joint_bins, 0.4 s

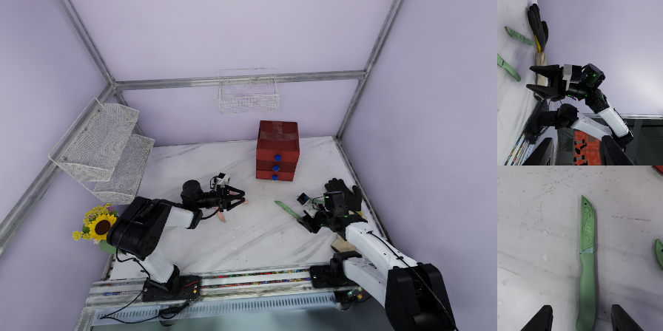R joints 4 55 19 -21 -24 -32, 221 -218 55, 47 44 -77, 68 -73 0, 47. L joints -21 98 30 66 67 -89, 262 34 182, 2 -100 -1, 2 -1 100, 38. Camera -126 19 847, 63 -3 -78, -7 -100 -2

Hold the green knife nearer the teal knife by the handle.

134 159 114 168 129 134 130 128 128 128 128 128 128 106
